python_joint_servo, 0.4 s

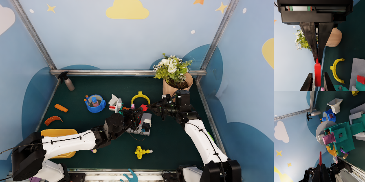R joints 7 70 51 -16 -56 74, 304 -130 250, 36 87 -33, -34 -20 -92, 3. L joints -60 88 52 26 -16 65, 278 -86 252, 71 -69 -16, -37 -17 -91, 21. Camera -117 -63 898, 63 0 -77, 0 -100 0
right.servo_j([0.125, 1.221, 0.890, -0.273, -0.969, 1.297])
right.gripper.move(0.003)
left.servo_j([-1.051, 1.533, 0.912, 0.462, -0.281, 1.127])
left.gripper.move(0.021)

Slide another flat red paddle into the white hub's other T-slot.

right.servo_j([0.125, 1.221, 0.890, -0.275, -0.969, 1.297])
right.gripper.move(0.000)
left.servo_j([-1.067, 1.450, 0.849, 0.431, -0.302, 1.113])
